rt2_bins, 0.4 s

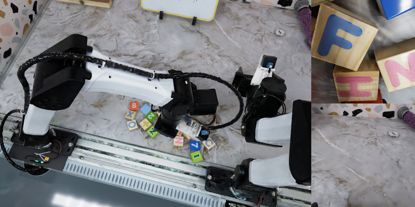R 346 -300 82, 95 -3 -32, -1 -100 8, 94. L 124 -66 17, -1 3 -100, -98 20 1, 28. Camera -103 -76 697, 40 9 -91, 23 -97 0

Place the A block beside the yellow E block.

0 128 128 128 128 128 128 0 129 127 143 128 128 128 206
